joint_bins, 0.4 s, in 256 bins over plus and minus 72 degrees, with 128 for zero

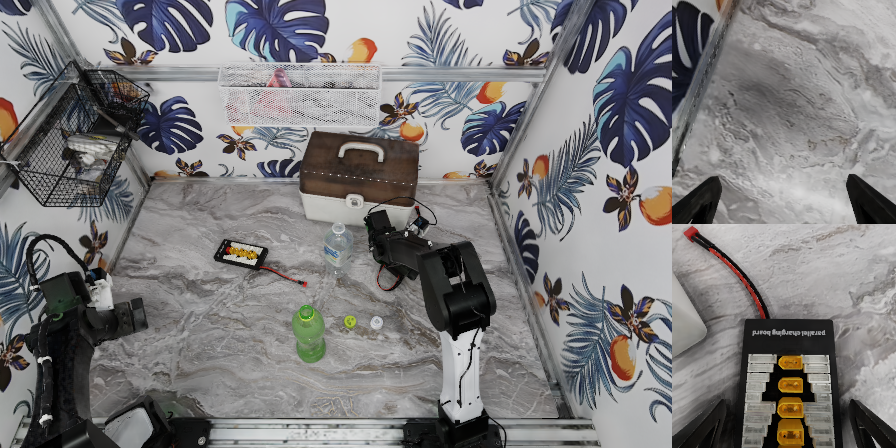R joints 18 120 76 -25 36 57, 453 -260 17, 45 -47 -76, -72 -70 0, 91. L joints 31 57 39 -44 6 10, 214 416 111, 46 17 -87, 34 -94 0, 92. Camera -122 -60 885, 62 0 -78, 0 -100 0

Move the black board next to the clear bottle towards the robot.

128 128 128 128 128 128 76 128 128 128 128 128 128 255
